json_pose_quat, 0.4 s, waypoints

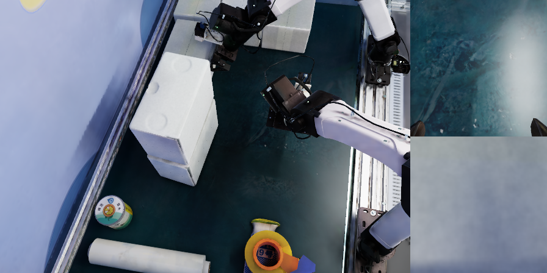R 518 -184 74, 54 -3 -84, -1 -100 3, 96. L 243 25 117, -2 -51 -86, -100 1 1, 96. Camera 304 477 896, 19 -40 -90, -96 -25 -10
{"right": {"position": [0.518, -0.184, 0.074], "rotation": [0.015, 0.960, -0.003, 0.281], "gripper": 0.096}, "left": {"position": [0.243, 0.025, 0.117], "rotation": [0.194, 0.680, -0.684, 0.182], "gripper": 0.096}}

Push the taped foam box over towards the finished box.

{"right": {"position": [0.534, -0.180, 0.079], "rotation": [0.000, 0.952, 0.001, 0.308], "gripper": 0.097}}
